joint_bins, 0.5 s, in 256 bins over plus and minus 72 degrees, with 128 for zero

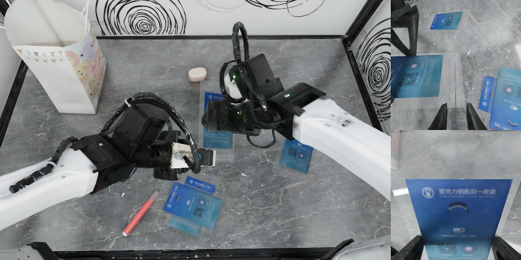R joints 32 92 70 -37 -10 31, 327 -68 150, 34 41 -85, 12 -91 -39, 79. L joints -44 84 49 -10 20 51, 243 -3 135, 24 -70 -68, -92 5 -38, 24. Camera 3 1 721, 47 -1 -88, 0 -100 1

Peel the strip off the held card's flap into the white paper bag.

128 128 128 128 128 128 179 128 129 128 128 128 128 66
